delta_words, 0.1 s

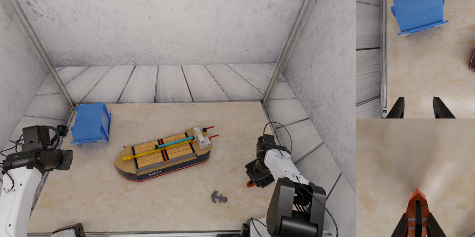R 318 808 363, 7 100 5, 47 1 -88, 25. L -429 664 389, -15 84 53, 98 19 -3, 36. Camera 865, 0 75 66, 100 1 0

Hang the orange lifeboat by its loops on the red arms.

R left 16 down 1 away 20 tipnear 1 ccw 15 close 10 L right 0 open 1
